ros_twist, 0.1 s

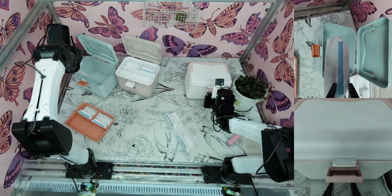R 365 -265 118, 89 -2 -45, -2 -100 1, 24. L 381 369 308, 64 18 -75, 75 -36 56, 14. Camera -161 37 842, 56 3 -83, 4 -100 -1

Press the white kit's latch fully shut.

right_twist: {linear: {x: -0.015, y: -0.001, z: -0.012}, angular: {x: -0.02, y: 0.24, z: 0.00}}
right_gripper: {position: 0.024}
left_twist: {linear: {x: 0.105, y: 0.068, z: -0.090}, angular: {x: -0.04, y: 0.06, z: -0.04}}
left_gripper: {position: 0.000}
